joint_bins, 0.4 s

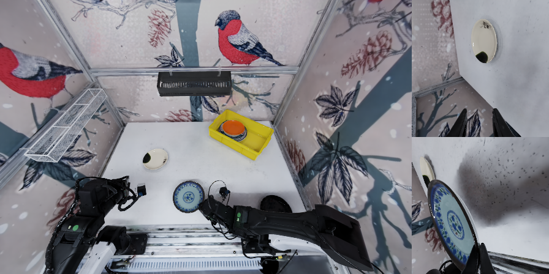R joints 71 67 23 -1 15 103, 137 -32 81, 44 57 -69, -43 -54 -72, 4. L joints -4 22 26 -38 -2 88, 218 297 175, 82 0 -57, -57 1 -82, 30. Camera -52 -56 795, 64 0 -77, -1 -100 -1

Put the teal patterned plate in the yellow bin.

81 120 134 116 99 96 0 128 128 128 128 128 128 85
